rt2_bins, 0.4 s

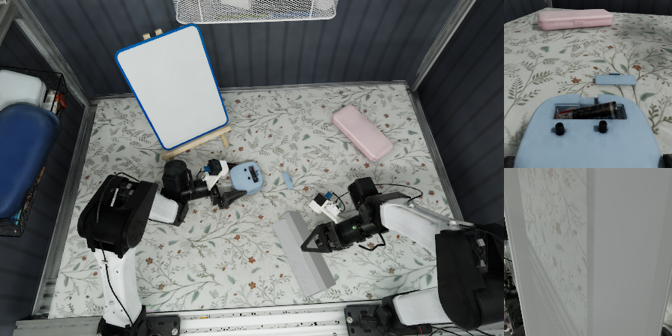R 179 -140 51, -18 80 -58, 20 -55 -81, 73. L 387 51 37, 28 -94 -18, -96 -28 1, 87. Camera 19 10 836, 45 0 -89, -5 -100 -2

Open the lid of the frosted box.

0 135 122 126 145 136 125 58 128 128 128 128 128 128 33
